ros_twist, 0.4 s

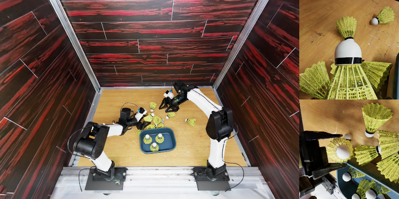R 357 -38 192, -10 70 -71, 10 -70 -71, 63. L 328 79 104, 38 -83 -41, -87 -47 14, 63. Camera -118 45 884, 63 2 -77, 0 -100 -2

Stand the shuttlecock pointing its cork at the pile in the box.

right_twist: {linear: {x: 0.008, y: -0.008, z: -0.009}, angular: {x: 0.00, y: 0.03, z: -0.04}}
right_gripper: {position: 0.064}
left_twist: {linear: {x: 0.001, y: -0.004, z: -0.010}, angular: {x: 0.01, y: 0.02, z: 0.00}}
left_gripper: {position: 0.058}
